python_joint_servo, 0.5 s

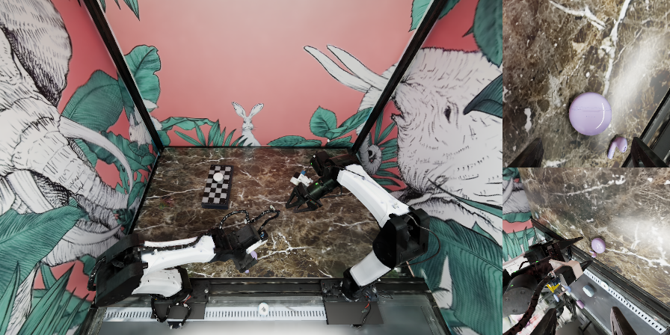R joints 18 93 83 -81 -48 12, 232 -96 220, -24 69 -68, -1 -70 -71, 44. L joints -63 73 37 -33 -1 -3, 117 69 61, 17 -32 -93, -88 -48 0, 73. Camera -121 62 880, 63 -1 -77, -1 -100 1
right.servo_j([0.311, 1.628, 1.451, -1.413, -0.831, 0.215])
right.gripper.move(0.044)
left.servo_j([-1.106, 1.272, 0.644, -0.572, -0.026, -0.049])
left.gripper.move(0.073)

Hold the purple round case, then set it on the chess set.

right.gripper.move(0.046)
left.servo_j([-1.113, 1.387, 0.594, -0.408, -0.019, -0.030])
left.gripper.move(0.074)
